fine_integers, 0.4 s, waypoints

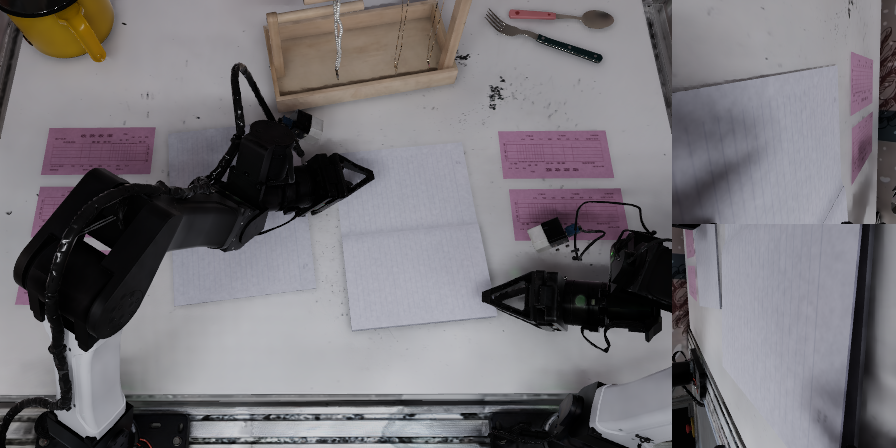R 185 -223 37, 17 87 -46, 4 -47 -88, 49. L 369 -27 34, 30 -82 -48, -3 -51 86, 49. Camera -4 -1 852, 35 1 -94, 0 -100 -1
18499,-22275,3672,-20480,661,-1965,4898,36890,-2678,3375,20808,1490,3452,4946

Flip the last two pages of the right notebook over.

19649,-21367,6751,-20480,796,-1970,5003,35828,-1727,690,21638,2104,2655,4978
